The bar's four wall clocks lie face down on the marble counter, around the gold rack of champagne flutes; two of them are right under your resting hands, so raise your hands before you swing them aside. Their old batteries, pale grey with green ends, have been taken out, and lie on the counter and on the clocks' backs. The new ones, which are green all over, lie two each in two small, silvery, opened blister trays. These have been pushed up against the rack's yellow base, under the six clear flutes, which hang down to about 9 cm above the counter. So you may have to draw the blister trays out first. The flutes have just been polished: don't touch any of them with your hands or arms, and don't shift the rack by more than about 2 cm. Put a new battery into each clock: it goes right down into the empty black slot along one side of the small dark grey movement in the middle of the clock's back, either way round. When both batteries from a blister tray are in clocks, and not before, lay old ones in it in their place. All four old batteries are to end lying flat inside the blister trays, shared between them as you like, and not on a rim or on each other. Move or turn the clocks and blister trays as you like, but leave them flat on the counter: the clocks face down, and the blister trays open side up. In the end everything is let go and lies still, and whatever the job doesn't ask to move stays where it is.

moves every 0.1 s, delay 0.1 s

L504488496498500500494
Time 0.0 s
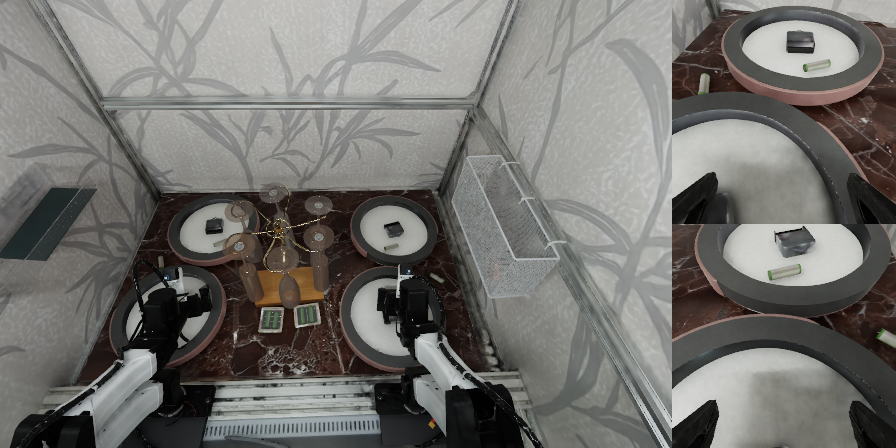C551 R550710354501563578600500498095 L395706354487550585599497517095

L509477492497500499494
L526473481497500498500
L539477472497498497500
L548500458496498498500
L543515451497494499500
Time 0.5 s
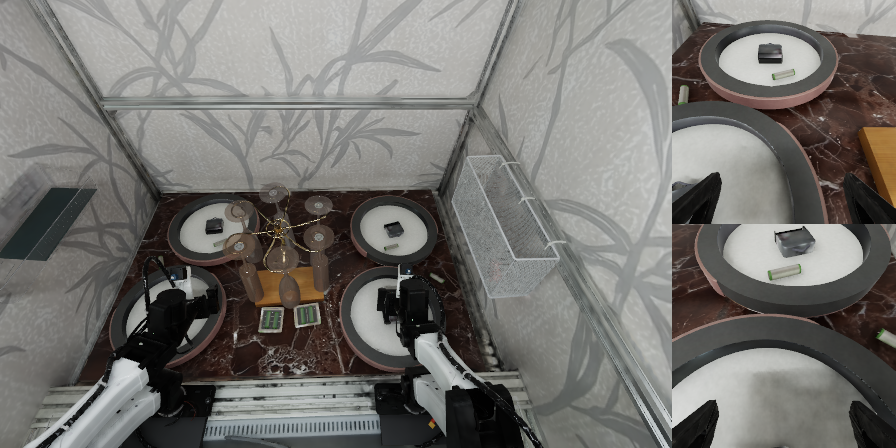C551 R550710354501563578600500498095 L409697349497549587600494506090

L536514449501491502500
L530505452506489504500
L532493464511488502500
L540483474515489498500
L547482487513489495500
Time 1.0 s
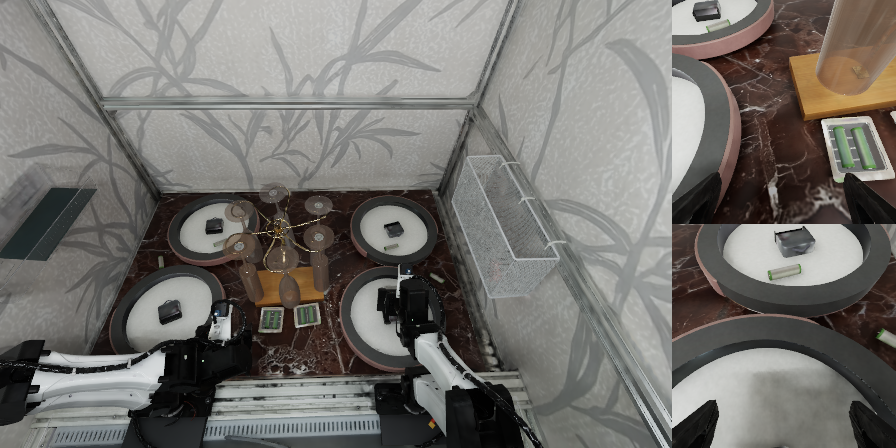C551 R550710354501563578600500498095 L435706326503556583600503494090

L551484494509491495500
L539495500506494496500
L525509501504497501500
L507521501503498503500
L502525502504499503500
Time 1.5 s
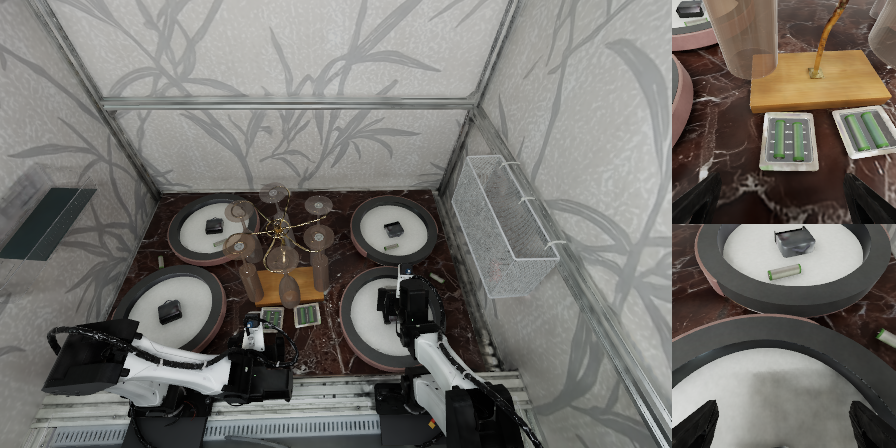C551 R550710354501563578600500498095 L453707323499553585600500501090

L500521502504500501500
L497520501504500502500
L496511501504500502500
L496504501504500502500
L494499502504500503500
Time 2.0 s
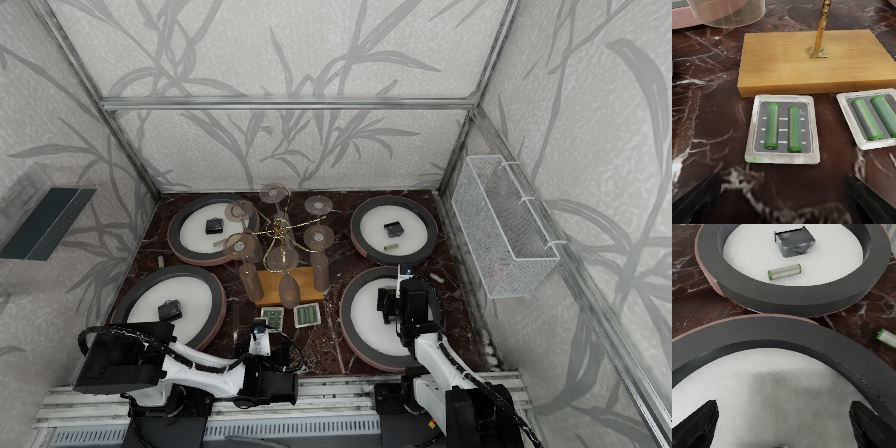C551 R550710354501563578600500498095 L455716323499553585600498502090

L493498502504500504500
L491498502504500505500
L491498502504500506500
L491498502504500506500
L493498501503500505500
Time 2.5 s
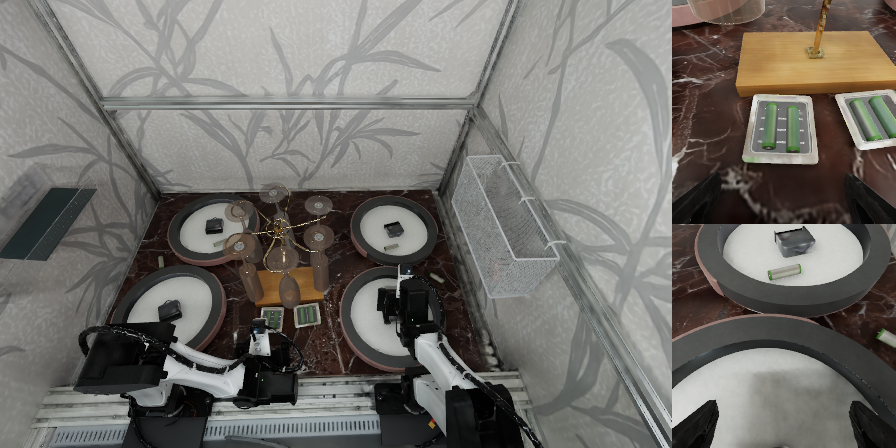C551 R550710354501563578600500498095 L455716323500552585600497502090

L495498501502500504500
L497499501
L498500500
hold
hold
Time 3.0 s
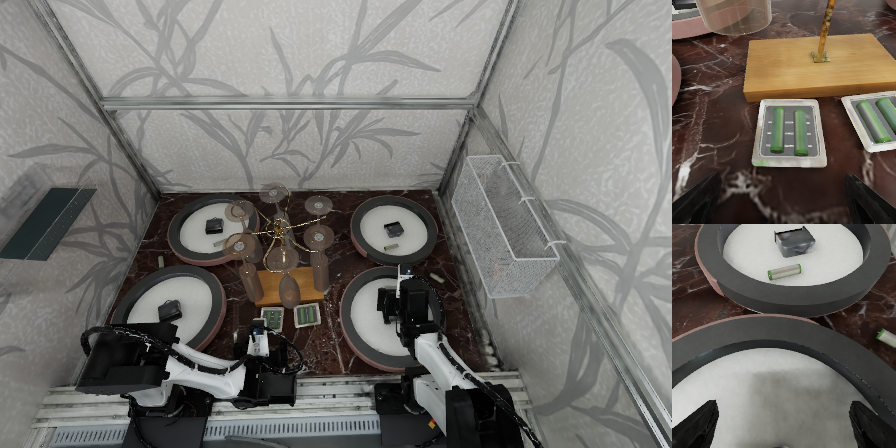C551 R550710354501563578600500498095 L453715323498550587600501502090

hold
hold
L503505503
L506511507499502499500
L507512510
L507509512
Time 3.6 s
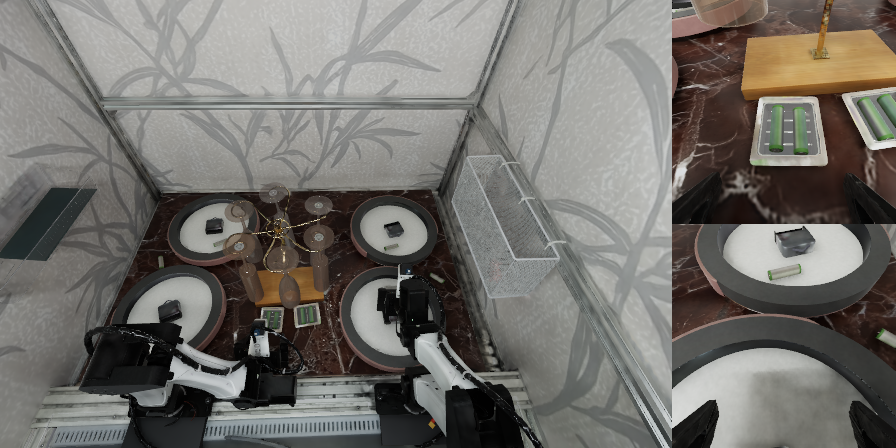C551 R550710354501563578600500498095 L453717324498550587600502501090

L508505512
L507504512
L506504512
L505504513
L506504512
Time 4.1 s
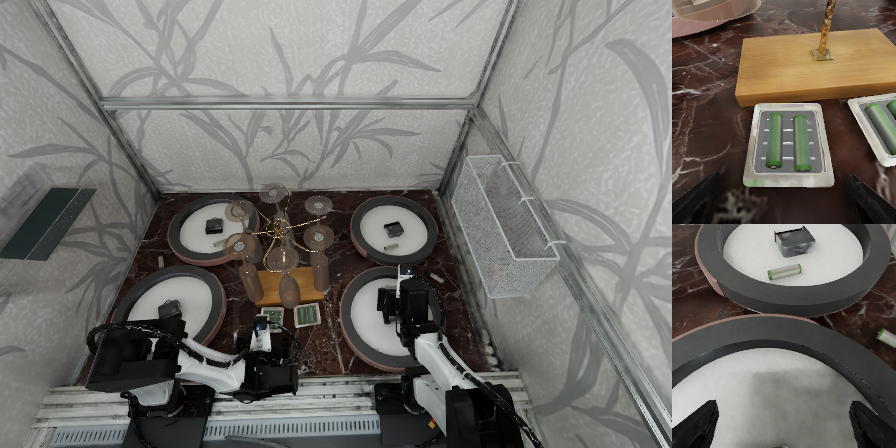C551 R550710354501563578600500498095 L453719328498549587600503501090

L506504512
L506504508
L506503505498501498500
L506503502498501497500
L506503501498501497500
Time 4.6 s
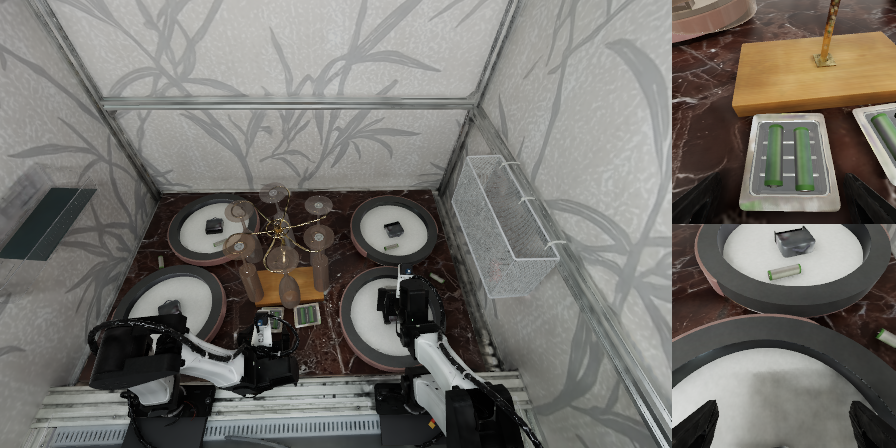C551 R550710354501563578600500498095 L454719331498548588600504500090

L505503501498501497500
L504502501497500498500
L503502501497500498500
L503502501
L503501500
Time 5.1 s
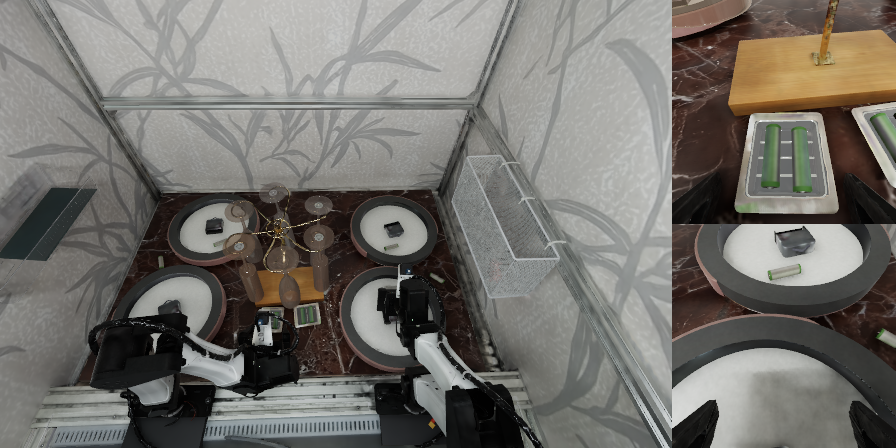C551 R550710354501563578600500498095 L454720331499550587600502500090

L503499500
L502499500
L502498501
L502498501
L502498501
L502498500
L502498500
L501498500
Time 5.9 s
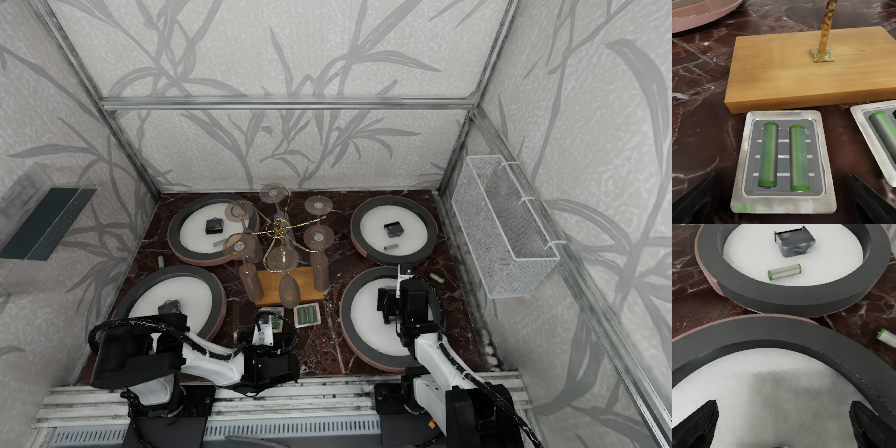C551 R550710354501563578600500498095 L455721331499551586600502500090

hold
hold
hold
L500499500501500500484
L500499500501500500484
L500499500501500500491
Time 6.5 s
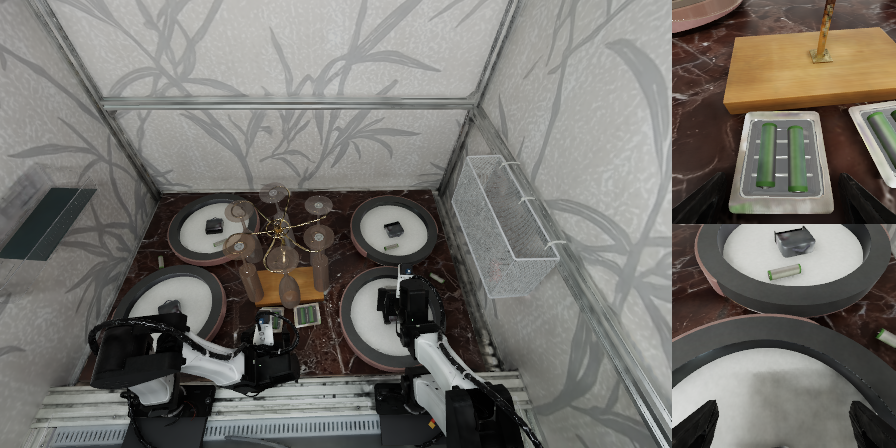C551 R550710354501563578600500498095 L455720331499551586600501500078

hold
L500499500501500500488
L500499500501500500488
L500499500501500500494
L500500501500500500495
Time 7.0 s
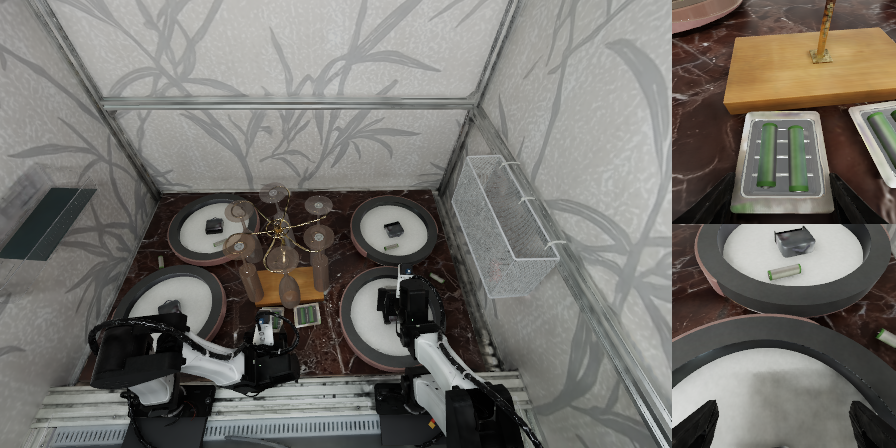C551 R550710354501563578600500498095 L455720331499551586600501500067

L499500501500500500495
L500500500500500500495
L500500494500500500505
L500500489
L499500480
L498500474
L496500473
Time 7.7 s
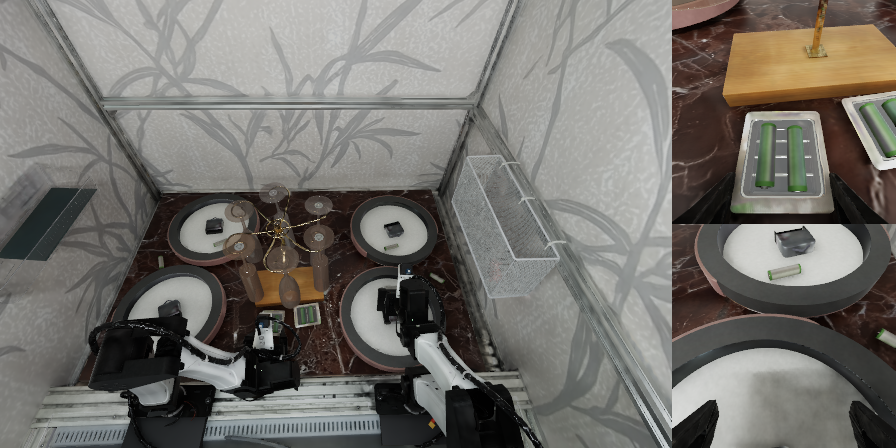C551 R550710354501563578600500498095 L456720327501551586600500498067

L491501476501497502500
L488502479502497504500
L487501480502497504500
L488501480502497504500
L488501479502497503500
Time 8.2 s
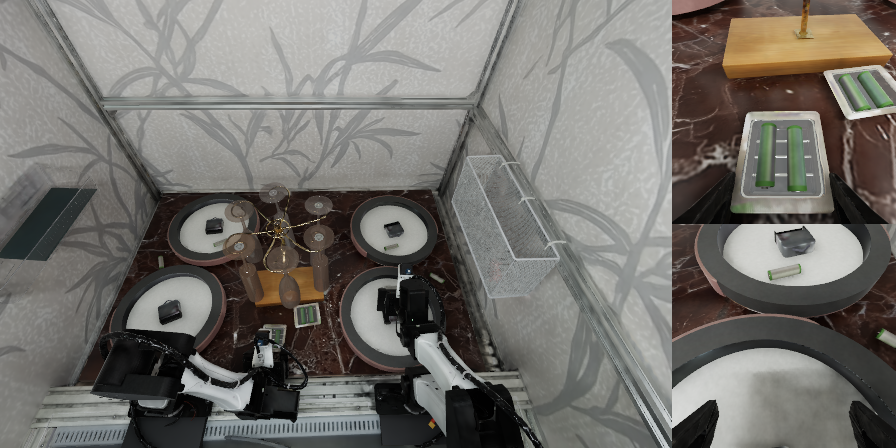C551 R550710354501563578600500498095 L458720317503551586600498498067

L488501482501497504500
L487501486501497505500
L486501493501496505500
L486502497500497506500
L487503499500498506500
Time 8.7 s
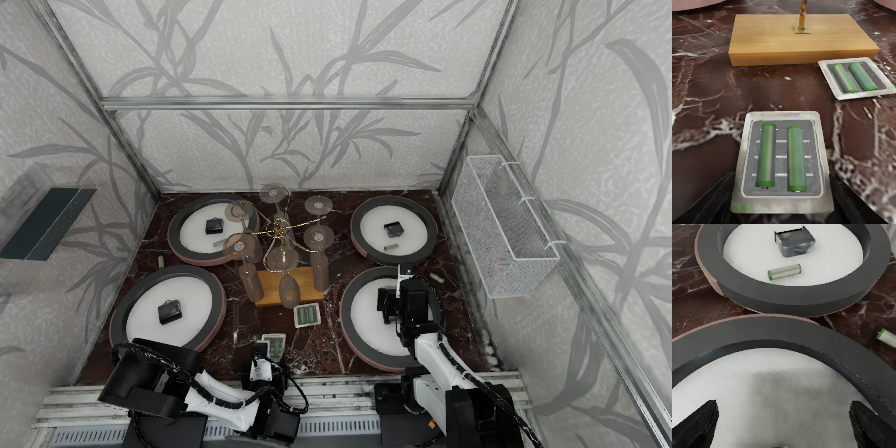C551 R550710354501563578600500498095 L458719311503549587600495499067

L488503500499498506500
L489503500499499506500
L489503499499499507500
L491503499499499506500
L493503499499499505500
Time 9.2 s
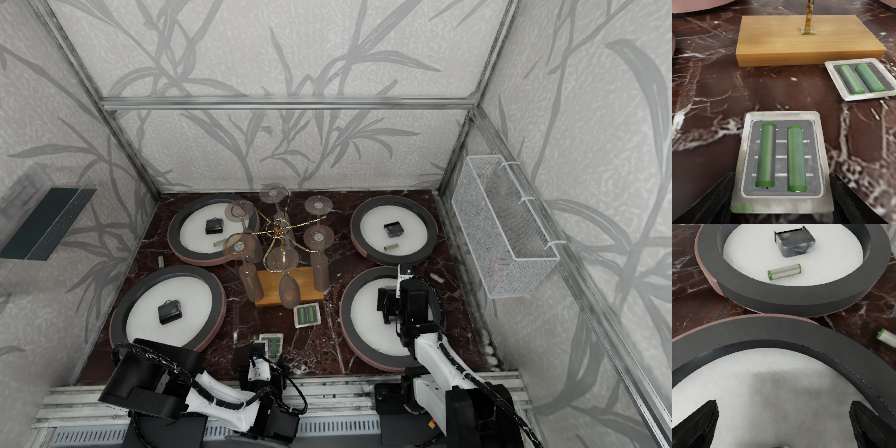C551 R550710354501563578600500498095 L456719311501549587600498500067

L496503500
hold
hold
hold
hold
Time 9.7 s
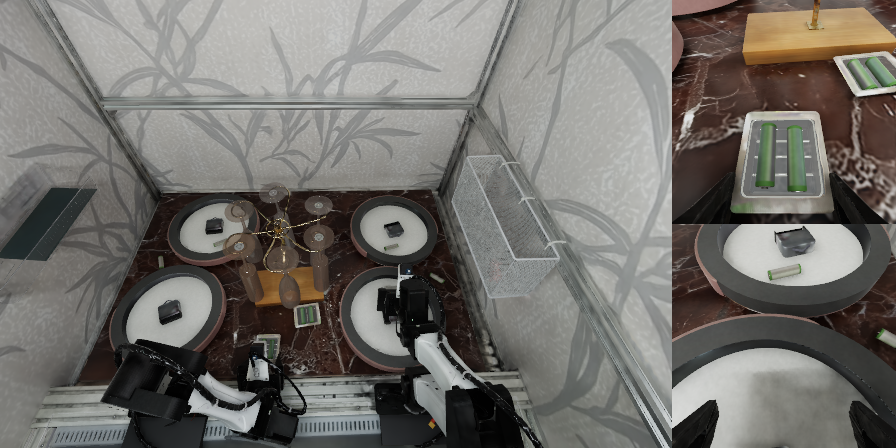C551 R550710354501563578600500498095 L454720311499550586600501501067

L500500500500501500518
L500500500500501500518
L500500500500500500512
hold
L500490498
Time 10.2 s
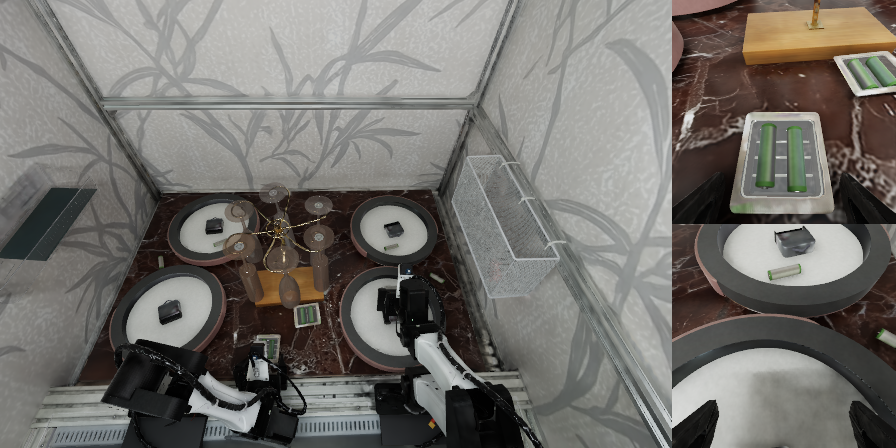C551 R550710354501563578600500498095 L454720311498550587600501501084

L500479495
L501477497487500499500
L501478499473500498500
L500485502474509505460
L499495501481519514460
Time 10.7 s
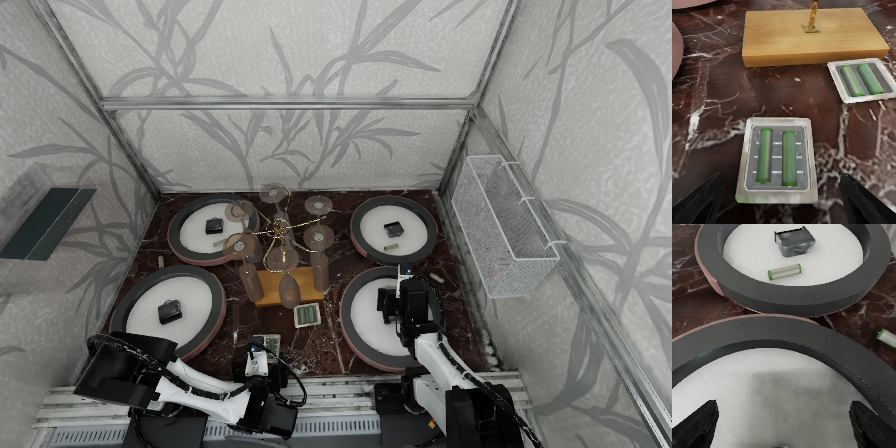C551 R550710354501563578600500498095 L455713311500561580600498502075

L499506497490530521460
L501507497494534523472
L505502499496535520482
L509498501497536518495
L510498501498537517500
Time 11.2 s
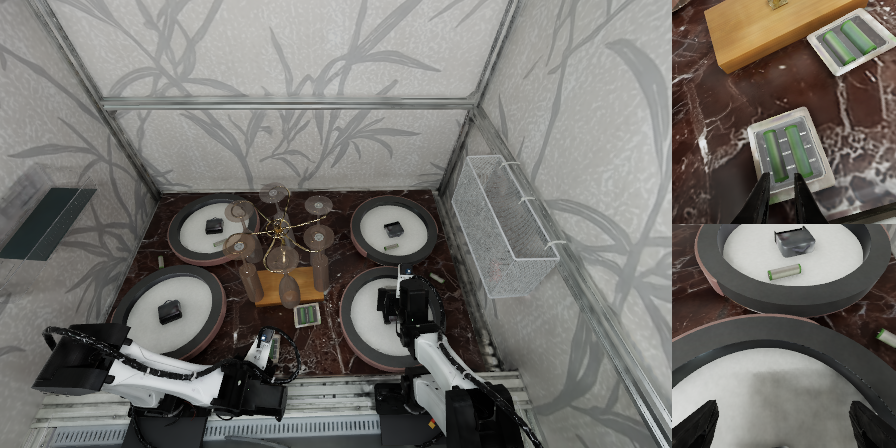C551 R550710354501563578600500498095 L453713310508571570592521468018

L509498501498537517500
L510498500499538517500
L512497500499538516500
L512497500499538516500
L512497500498538515500
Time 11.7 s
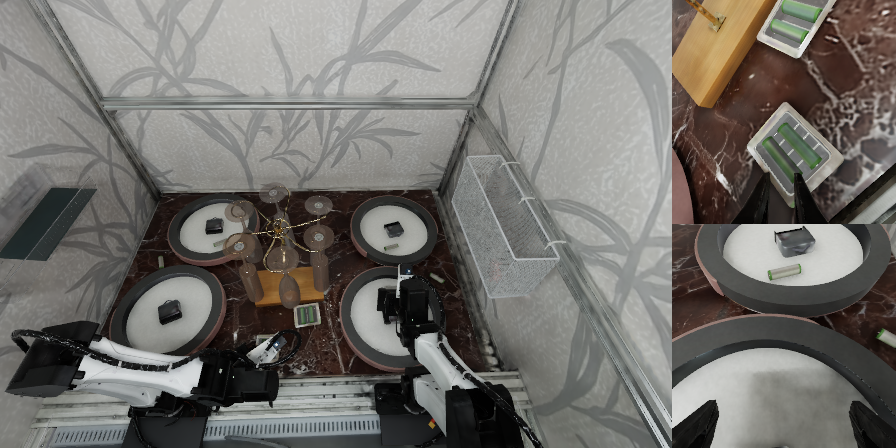C551 R550710354501563578600500498095 L453712311518576562562541433018

L513496500498538515500
L513496499498538515500
L513496498498539514500
L514494498498539513500
L515491499498539512500
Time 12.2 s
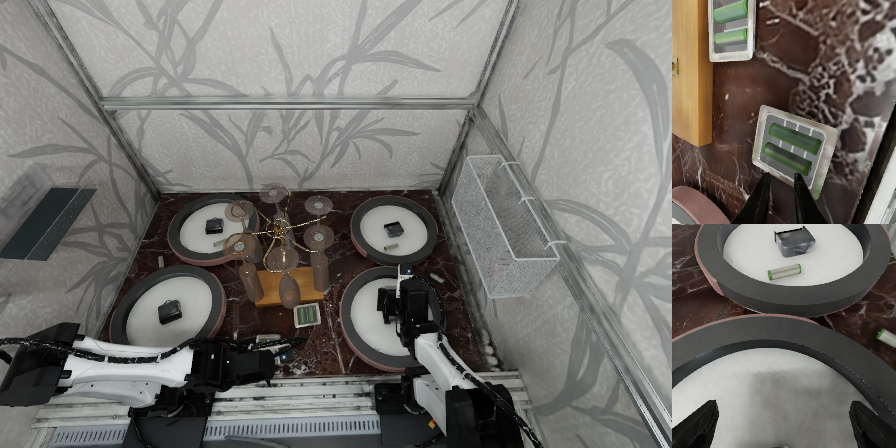C551 R550710354501563578600500498095 L452714311521585549511548413018

L517490499499539512500
L519487500499539511500
L518488500499539512500
L516490500498539513500
L515491500498539513500
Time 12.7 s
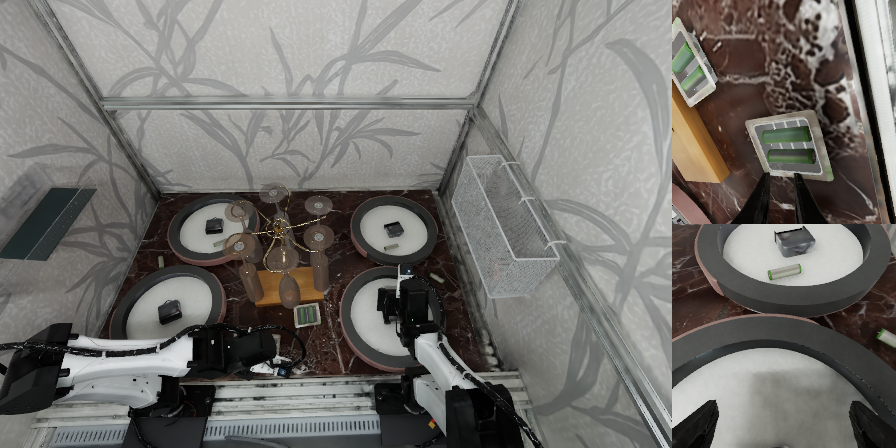C551 R550710354501563578600500498095 L453712312520590538466543416018

L514491500498538513500
L513490501498538512500
L513491501498538512500
L511491501498538512500
L511492501498538513500
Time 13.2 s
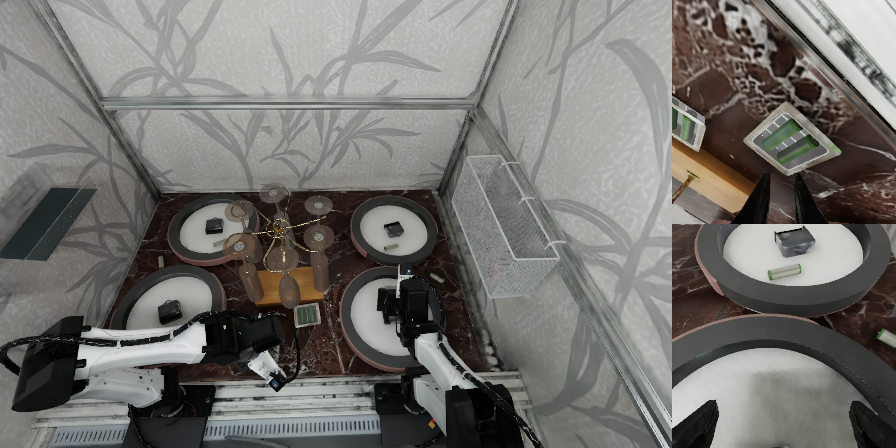C551 R550710354501563578600500498095 L453711312513595527424527440018

L510492501498537513500
L510492502498537514500
L508493502498537514500
L507499502498532512500
L506504502498527509500
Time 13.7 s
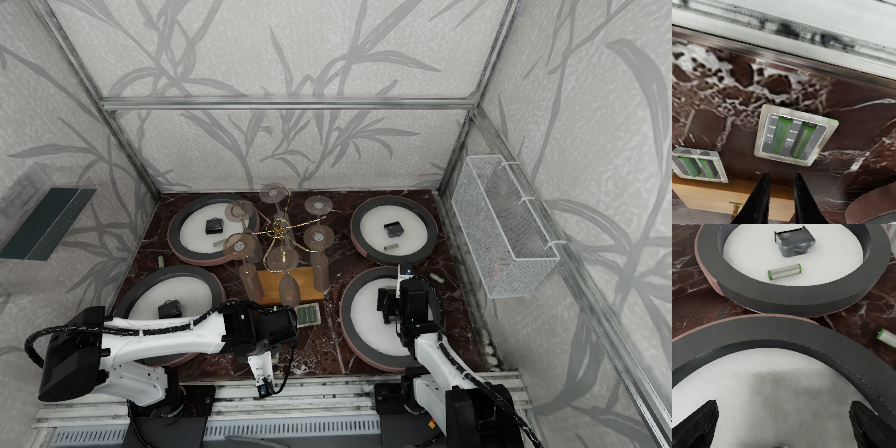C551 R550710354501563578600500498095 L455710313502598521402506480018

L505511502499518505500
L507515502499511501500
L509511502500505497500
L508508502500502496500
L508503502500501496500
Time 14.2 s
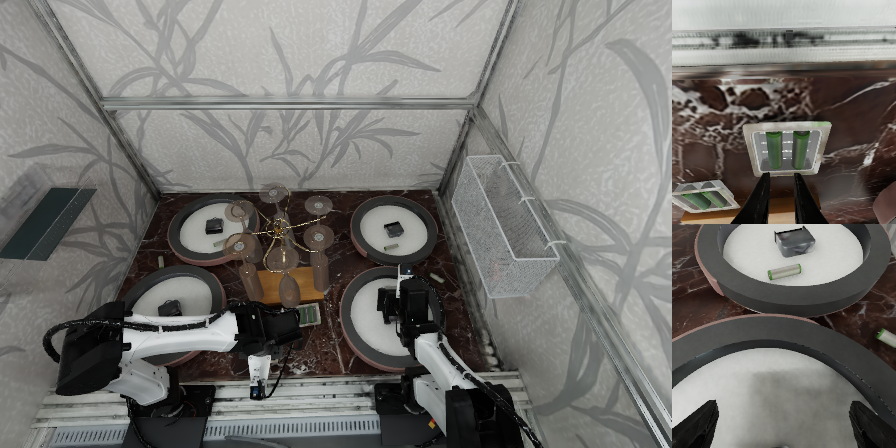C551 R550710354501563578600500498095 L454714313496598519400496499018

L508501502500500496500
L507501501500500496500
L507501501500500496500
L505501501500500497500
L503501501
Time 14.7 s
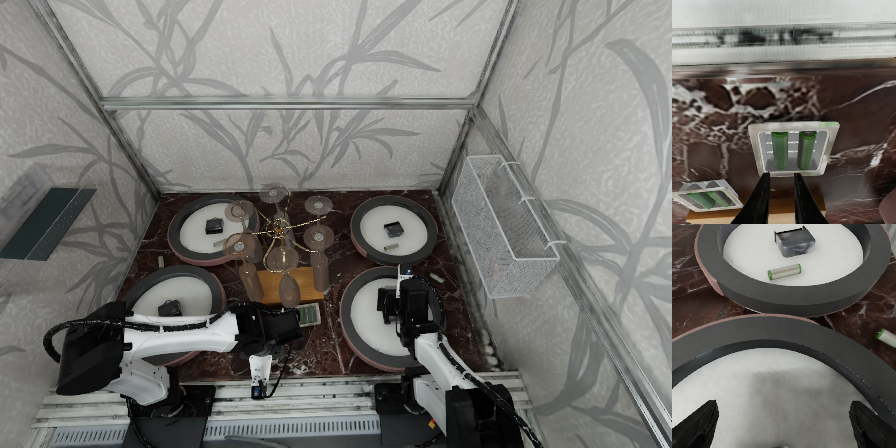C551 R550710354501563578600500498095 L456714313498598520400498500018

hold
hold
hold
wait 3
L499506499499501500500
L498512500499503500500
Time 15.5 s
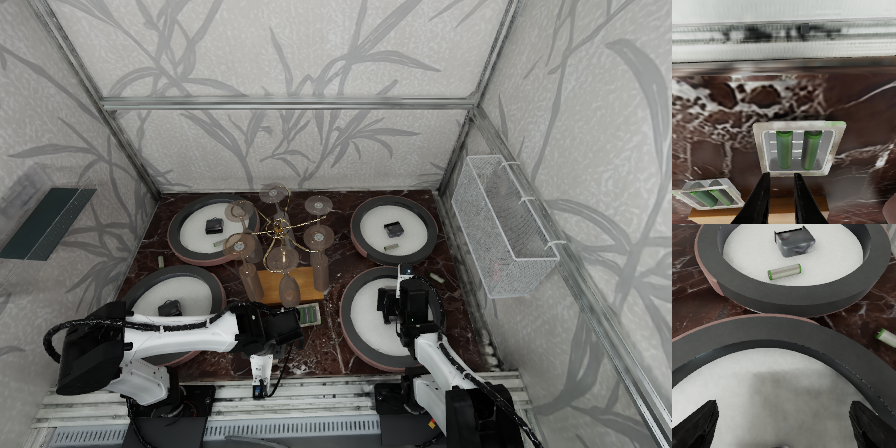C551 R550710354501563578600500498095 L456714314499598520400499500018

L498513500499503500500
L500511501
L504507501
L504505501
L503505500
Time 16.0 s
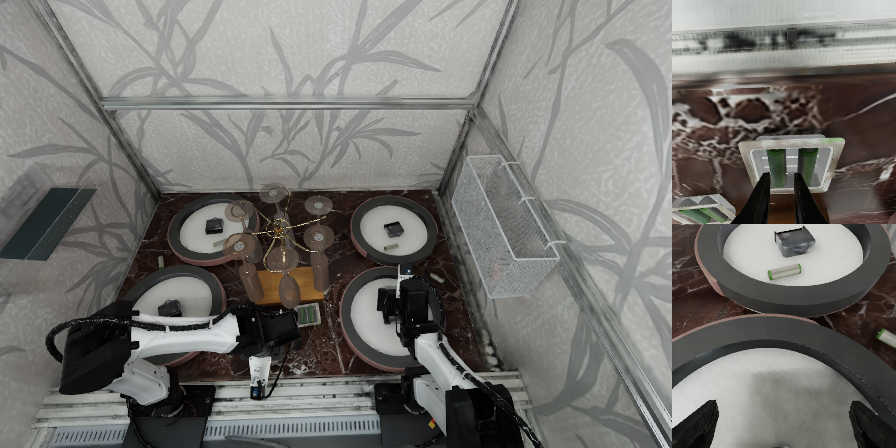C551 R550710354501563578600500498095 L455718314499598519400499502018

L502506500
L501507500
L502508500
L502509500
L503510501
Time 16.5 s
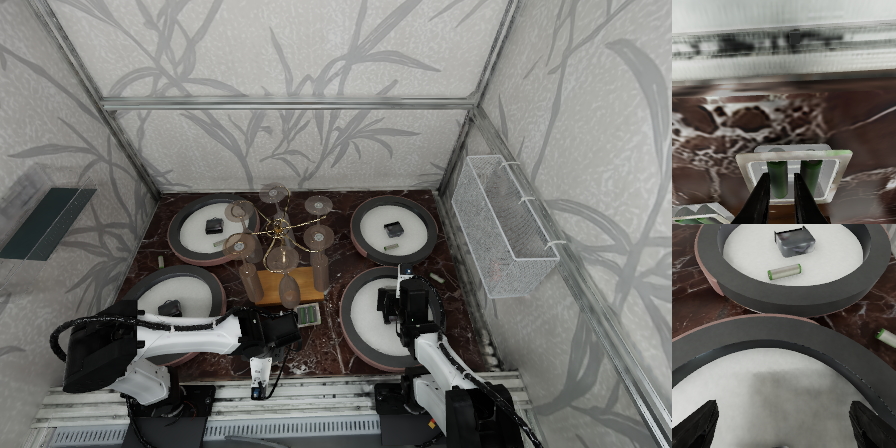C551 R550710354501563578600500498095 L455721314500598519400499502018

L502507501
L502504500
L503501501
L502501500
hold
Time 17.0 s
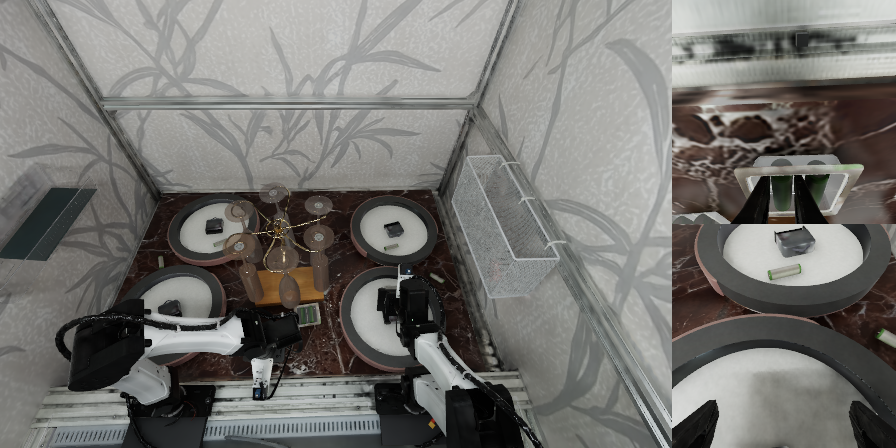C551 R550710354501563578600500498095 L456723314500598519400499503018

hold
hold
hold
hold
hold
R497489499 L500500500500501500482
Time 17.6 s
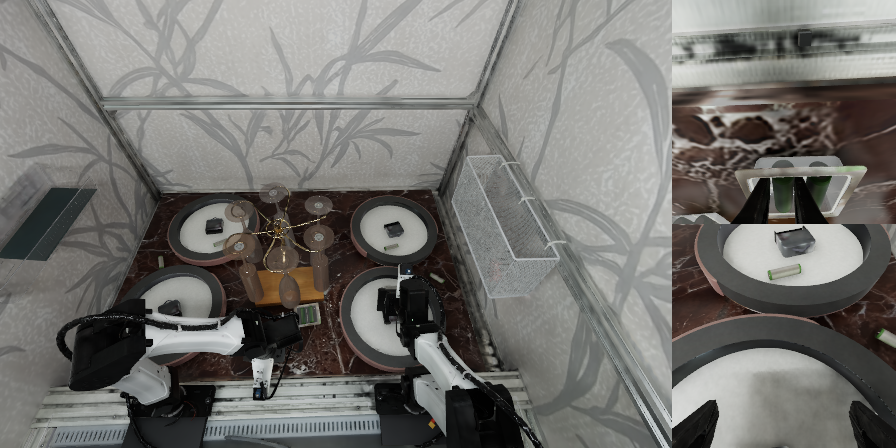C551 R550710354501563578600500498095 L456723314500598519400499503018

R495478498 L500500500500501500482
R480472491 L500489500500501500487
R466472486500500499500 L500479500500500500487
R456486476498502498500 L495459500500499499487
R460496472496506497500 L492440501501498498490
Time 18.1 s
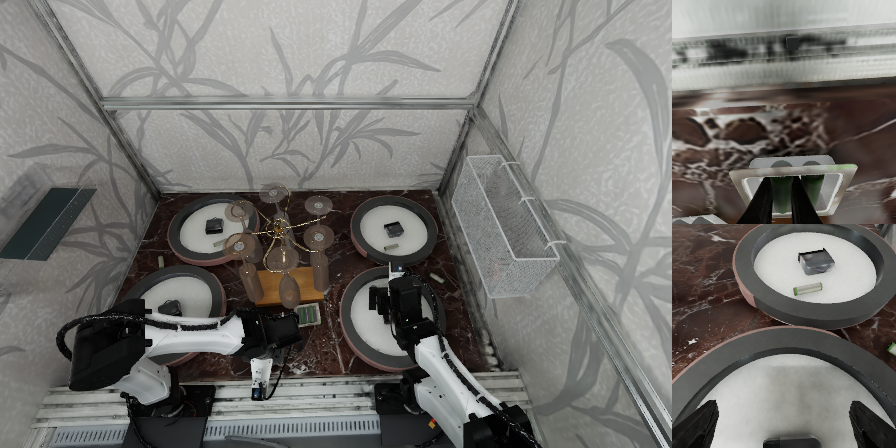C551 R539701352496561579600500506095 L455722313498598518400498503013

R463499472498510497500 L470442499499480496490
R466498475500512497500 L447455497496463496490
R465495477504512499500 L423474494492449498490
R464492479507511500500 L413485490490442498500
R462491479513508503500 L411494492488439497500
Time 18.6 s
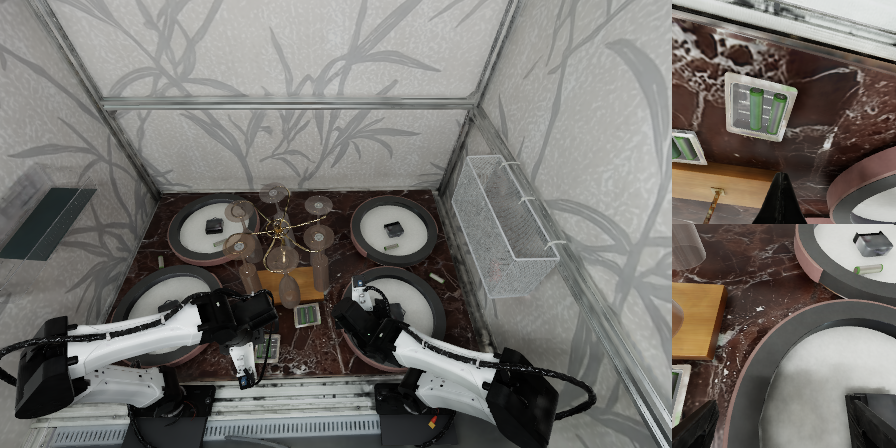C551 R516703339495566575599495512095 L441704315501598518405507469000

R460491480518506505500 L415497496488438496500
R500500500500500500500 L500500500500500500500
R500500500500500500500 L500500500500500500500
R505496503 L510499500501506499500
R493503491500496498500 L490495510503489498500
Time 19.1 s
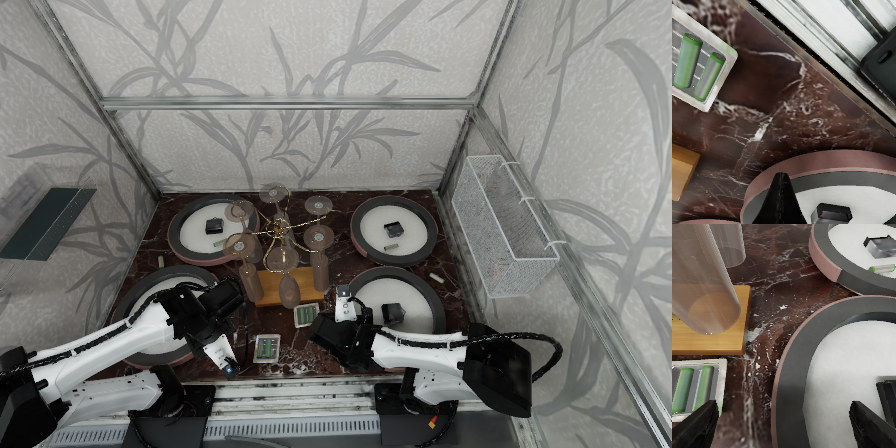C551 R507703335494562579599496511095 L425704315497600509423504436000

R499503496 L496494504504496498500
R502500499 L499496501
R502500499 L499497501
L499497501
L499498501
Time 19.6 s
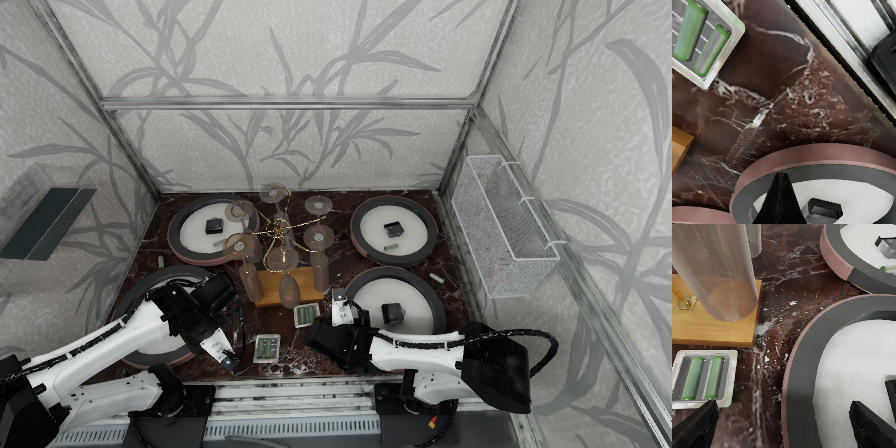C551 R505703334492562578599495514095 L423703316499599511428507431000

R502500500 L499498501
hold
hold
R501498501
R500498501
